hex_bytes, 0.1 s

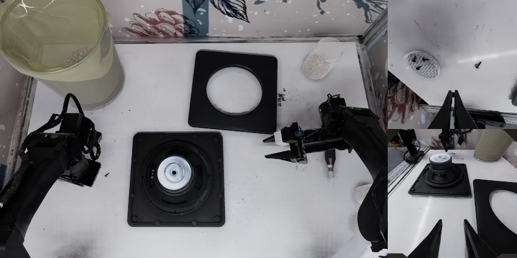R 196 751 187, -88 48 -5, -6 1 100, 41. L -321 789 114, -19 97 -12, 95 15 -28, 7. Camera 848, -1 95 31, 100 1 0

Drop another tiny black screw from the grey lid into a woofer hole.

80080080080080080092C7D286C7CB836868834FFF
